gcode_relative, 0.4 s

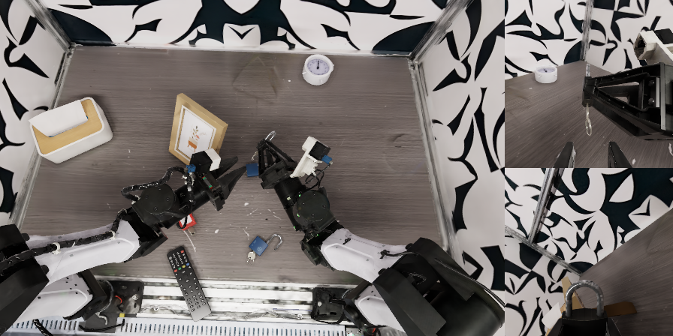R 329 -80 182, 89 46 1, 28 -51 -81, 31. L 283 -14 176, 63 -77 -7, -76 -63 14, 29. Camera 66 -47 777, 34 0 -94, 3 -100 1

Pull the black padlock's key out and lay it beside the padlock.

T1 G91 G1 X0.6 Y-1.2 Z-1.1 A-0.1 B0.2 C-0.4 S0.0
T2 G91 G1 X15.3 Y-15.6 Z-5.9 A0.1 B0.6 C0.0 S21.9
